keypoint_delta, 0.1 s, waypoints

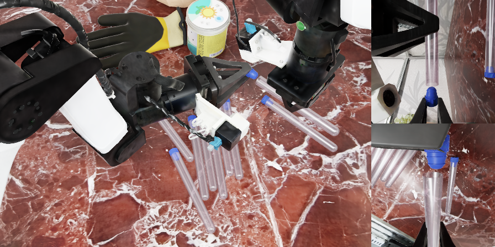R 171 587 385, 1 100 0, 67 0 75, 14. L 92 591 445, 91 1 41, -1 100 -1, 14. Camera 708, 0 86 51, 100 0 0

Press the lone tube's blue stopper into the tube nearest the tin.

R499500501509500512491500491 L500501499502487498502515498
